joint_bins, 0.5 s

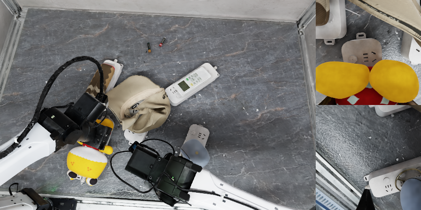R joints 67 84 63 -62 5 14, 121 -56 112, 13 9 -99, 79 -61 5, 0. L joints -33 82 52 -49 -3 -15, 234 160 74, 19 -7 -98, -30 -95 1, 71. Camera 60 -44 841, 34 2 -94, 6 -100 0

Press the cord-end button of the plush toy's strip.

128 128 128 127 128 127 0 128 128 128 128 128 128 169
